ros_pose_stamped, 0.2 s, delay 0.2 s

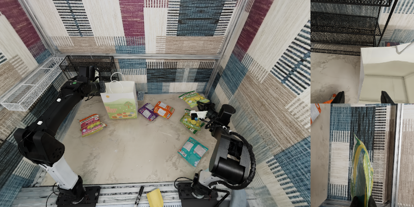R 413 -366 232, 90 42 -12, 12 3 99, 11. L 500 235 307, 78 3 -62, 5 -100 0, 43. Camera -109 -69 807, 68 -3 -73, -4 -100 1
right_pose: {position: {x: 0.4130, y: -0.3656, z: 0.2323}, orientation: {x: 0.409, y: 0.626, z: 0.564, w: 0.351}}
right_gripper: {position: 0.0109}
left_pose: {position: {x: 0.4996, y: 0.2355, z: 0.3067}, orientation: {x: -0.900, y: -0.022, z: -0.436, w: 0.008}}
left_gripper: {position: 0.0429}

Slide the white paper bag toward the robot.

right_pose: {position: {x: 0.4132, y: -0.3673, z: 0.2446}, orientation: {x: 0.395, y: 0.623, z: 0.568, w: 0.365}}
right_gripper: {position: 0.0083}
left_pose: {position: {x: 0.5018, y: 0.2350, z: 0.3109}, orientation: {x: -0.896, y: -0.023, z: -0.444, w: 0.006}}
left_gripper: {position: 0.0439}
